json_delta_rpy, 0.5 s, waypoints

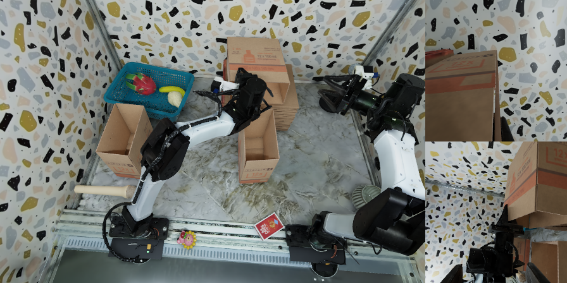R 359 -263 365, 59 80 -7, 13 -18 -98, 60. L 489 -25 293, 99 15 -2, 3 -4 100, 3. Camera -146 49 859, 52 2 -86, 5 -100 1

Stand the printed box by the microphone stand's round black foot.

{"right": {"position": {"x": -1.8, "y": -4.1, "z": 10.0}, "rotation": {"roll": 2.1, "pitch": 1.1, "yaw": 1.3}}, "left": {"position": {"x": -5.2, "y": 4.8, "z": 85.0}, "rotation": {"roll": -0.9, "pitch": -1.1, "yaw": 0.2}, "grip": 0.00}}
